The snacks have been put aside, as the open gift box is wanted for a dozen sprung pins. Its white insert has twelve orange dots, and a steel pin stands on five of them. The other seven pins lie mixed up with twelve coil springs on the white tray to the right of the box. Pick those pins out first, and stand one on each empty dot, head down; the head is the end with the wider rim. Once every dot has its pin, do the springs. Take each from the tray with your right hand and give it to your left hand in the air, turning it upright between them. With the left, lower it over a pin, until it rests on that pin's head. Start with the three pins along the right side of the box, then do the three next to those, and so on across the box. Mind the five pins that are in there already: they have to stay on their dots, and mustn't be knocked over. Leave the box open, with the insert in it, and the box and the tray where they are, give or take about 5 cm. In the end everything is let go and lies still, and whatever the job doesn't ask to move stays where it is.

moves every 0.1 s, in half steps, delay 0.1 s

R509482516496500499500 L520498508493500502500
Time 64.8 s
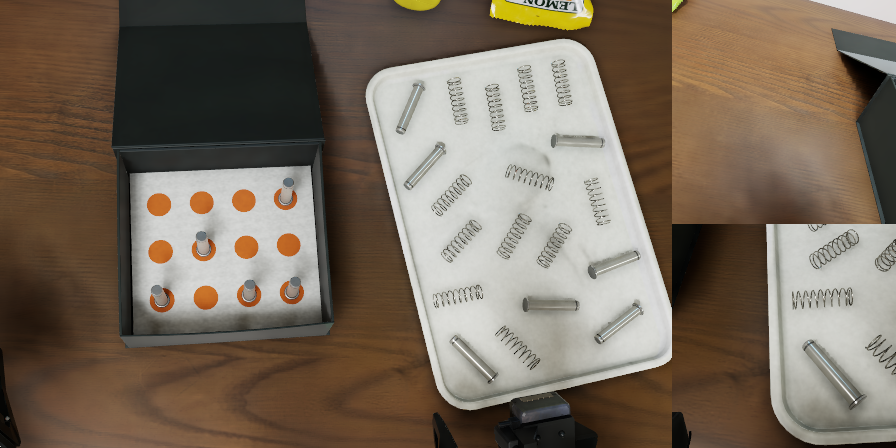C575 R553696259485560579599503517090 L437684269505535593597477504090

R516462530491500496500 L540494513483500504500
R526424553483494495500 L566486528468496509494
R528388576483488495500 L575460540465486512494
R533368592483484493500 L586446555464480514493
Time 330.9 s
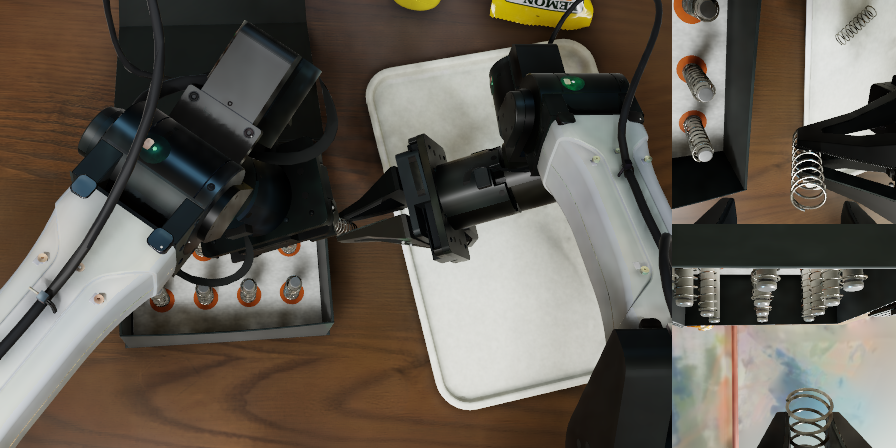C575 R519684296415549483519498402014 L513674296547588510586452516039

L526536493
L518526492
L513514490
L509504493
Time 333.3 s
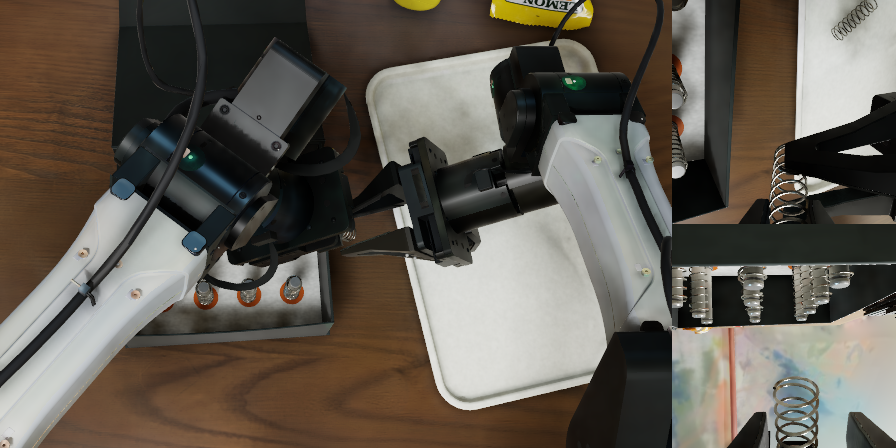C575 R521681294415550481519494402030 L517679295548587507585451518014

R601528565551474447500 L448502506499504525490
R607566568557458421500 L405500517501510548490
R610594565552450405500 L375494535506514560490
R614608566546444393500 L360492546512516563490
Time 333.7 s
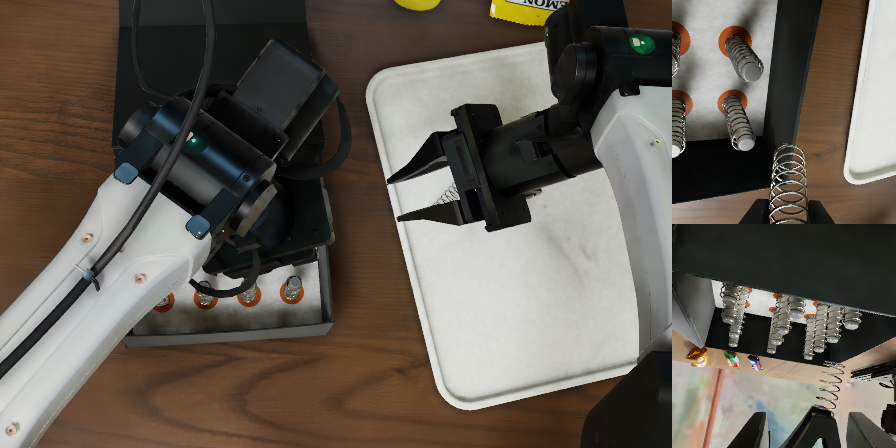C575 R535682305437577491535518408030 L504681292527596497595474518014

R615610564539440389500 L357496547513520561490
R601606555527444399500 L381504540511516543490
R595604548516450410500 L407510534512512524490
R571594528503466437500 L436514520508508512490
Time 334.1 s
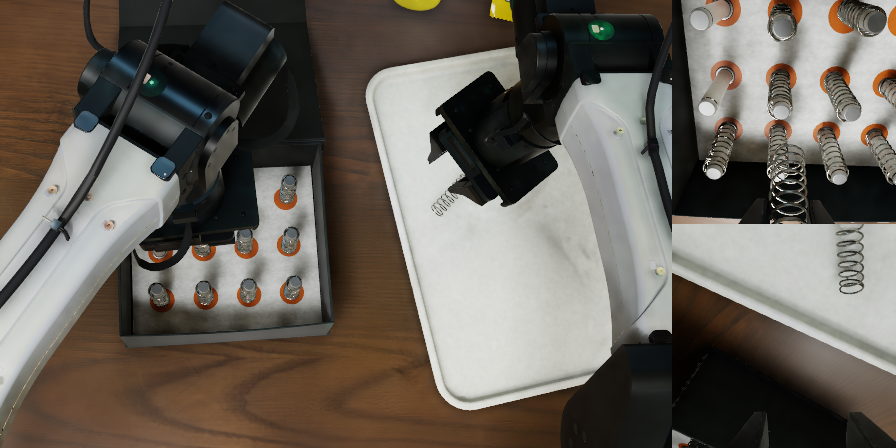C575 R547694315483598501566512426030 L485683296503600498599498511014

R549586506494480459500 L455514506506506507490
R530566495490490477500 L474494505508504501490
R518550492491494486500 L483478504509502499490
R510540495490496492500 L488468508510502497490
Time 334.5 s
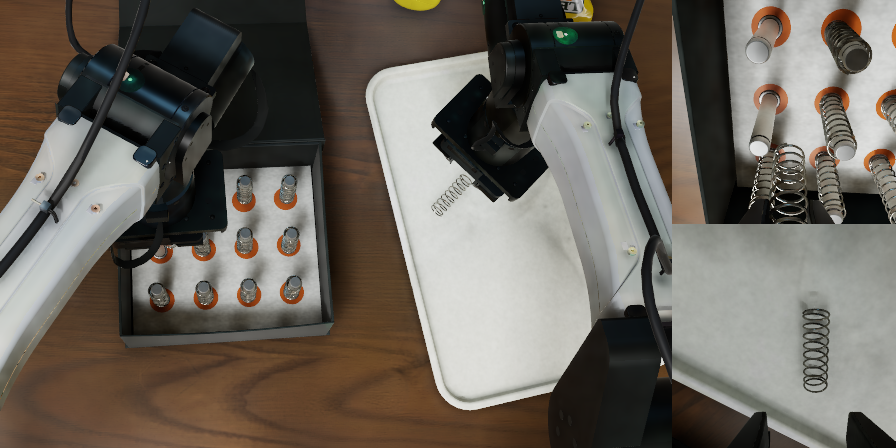C575 R552700316497600502572504431030 L481689296499600496600501509014

R507536494491496494500 L489468506511500498490
R506534496491496494500 L489470506510500497490
R506534496491498494500 L489470506510500497490
R504530495493498495500 L491474507510500497490
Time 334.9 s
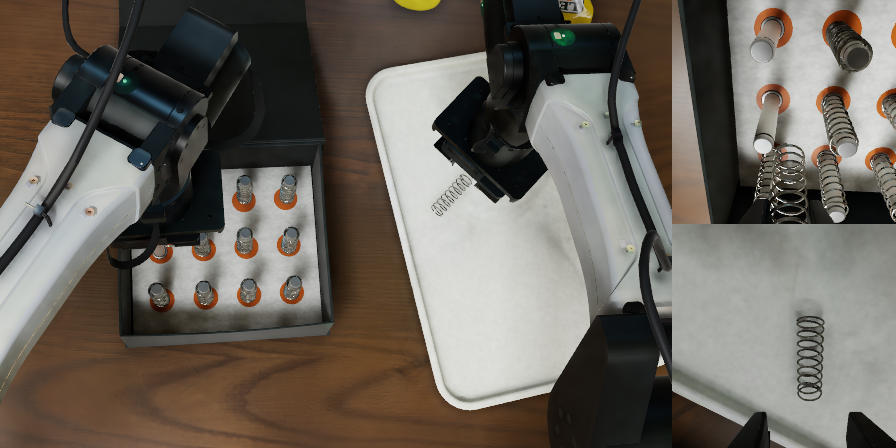C575 R553703316499600500573501431030 L480687297500600498600500509014

R501520496 L496486505
R501508498 L499496502
hold
hold
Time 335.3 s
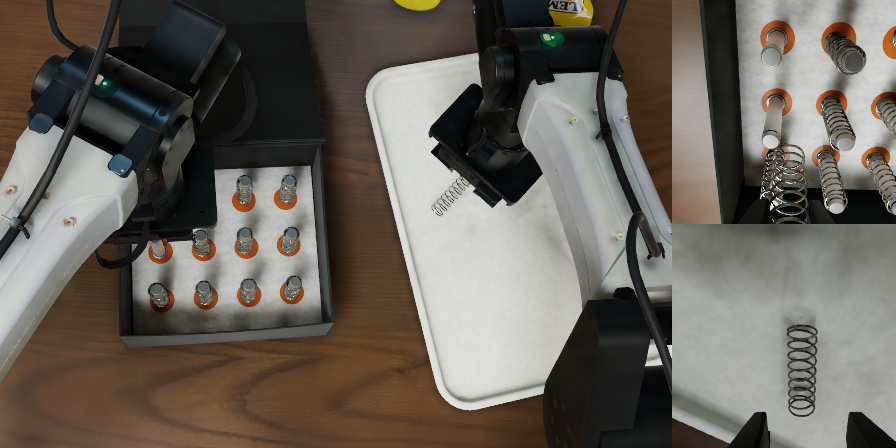C575 R553705315500600499573499432030 L480685297500600501600500508014

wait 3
R501522503 L498504499
R503544508 L496506499
R503558503 L494506498
R505560498 L494504498
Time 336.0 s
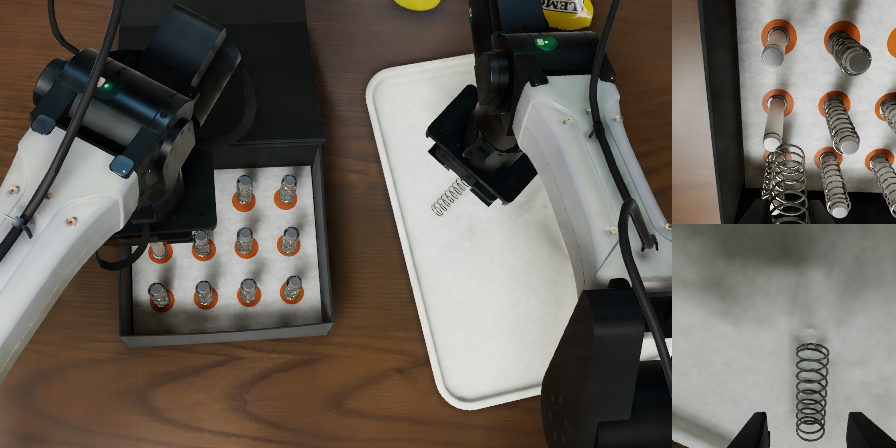C575 R553711317500600500573500432030 L479686297500600500600500508014

R504542495 L494502498
R503526497 L494500498
R504510500 L494498500
R504502501 L496498500
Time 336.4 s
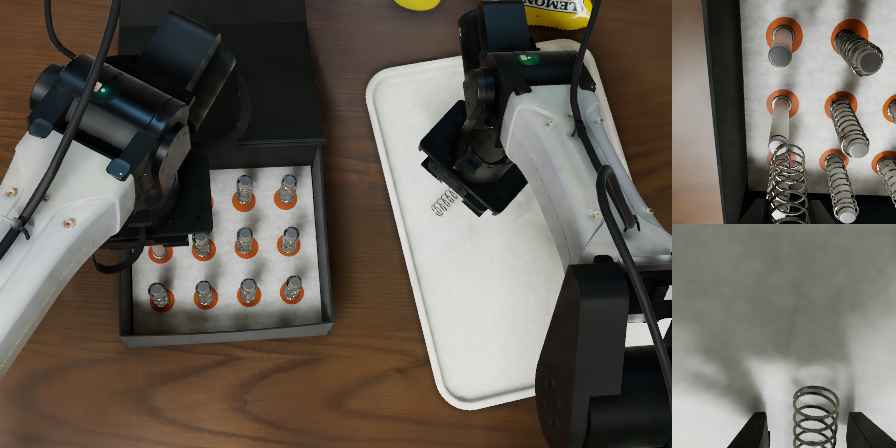C575 R553717316500600498573499432030 L479687296500600500600500508014

L497496501
L500496500
L500496500
L500496500
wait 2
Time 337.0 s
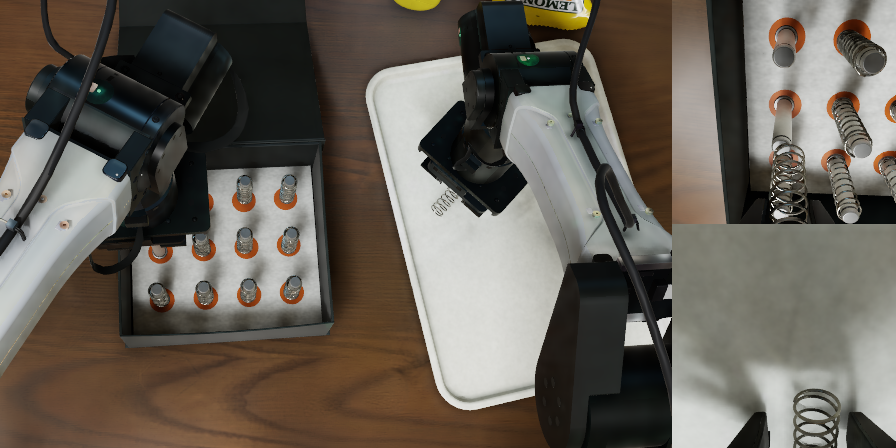C575 R553717316500600498573499432030 L478687297500600501600500508014

hold
hold
hold
R500500500500500500471 L496502499
R500500500499500502471 L494504498
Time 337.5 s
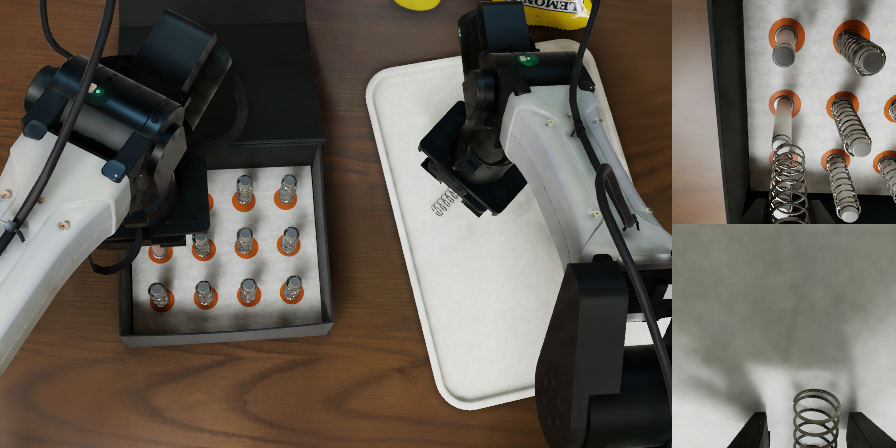C575 R553717316500600498574499432014 L478687297500600501600500508014

R500500500500500500488 L494504498
R499500502500500500488 L497506497
R500500500500500500488 L499504497
L499504497
